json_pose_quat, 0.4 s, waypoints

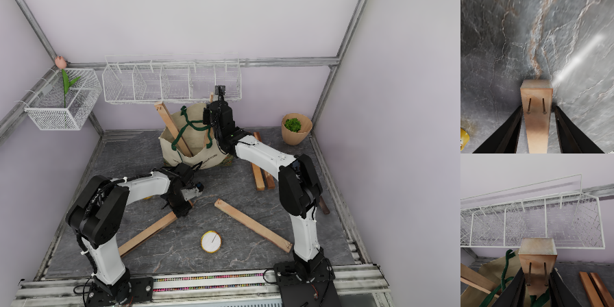R 544 -36 327, 99 11 -12, 9 -98 -16, 32. L 268 123 16, 3 -4 -100, -83 -56 0, 47. Camera -135 -24 855, 63 -7 -77, -10 -99 2
{"right": {"position": [0.544, -0.036, 0.327], "rotation": [0.093, -0.749, 0.019, -0.656], "gripper": 0.032}, "left": {"position": [0.268, 0.123, 0.016], "rotation": [0.013, 0.882, -0.470, 0.022], "gripper": 0.047}}

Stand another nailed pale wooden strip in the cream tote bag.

{"right": {"position": [0.554, -0.037, 0.299], "rotation": [0.081, -0.754, 0.037, -0.650], "gripper": 0.000}, "left": {"gripper": 0.046}}
